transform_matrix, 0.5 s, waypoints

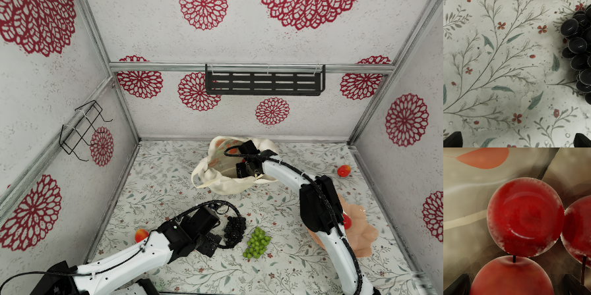R 520 -20 32, 49 7 -87, 15 -99 1, 80. L 212 160 77, 49 -11 -87, -47 -87 -15, 93. Camera -96 73 818, 70 3 -71, 4 -100 -1
right matrix: 0.860 0.151 0.487 0.520 0.136 -0.989 0.066 -0.020 0.491 0.009 -0.871 0.032; gripper: 0.080
left matrix: 0.738 -0.466 0.488 0.212 -0.477 -0.872 -0.110 0.160 0.477 -0.152 -0.866 0.077; gripper: 0.093

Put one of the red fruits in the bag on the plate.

right matrix: 0.861 0.159 0.483 0.518 0.141 -0.987 0.074 -0.017 0.488 0.004 -0.873 0.028
left matrix: 0.894 -0.133 0.427 0.226 -0.124 -0.991 -0.049 0.277 0.430 -0.009 -0.903 0.128
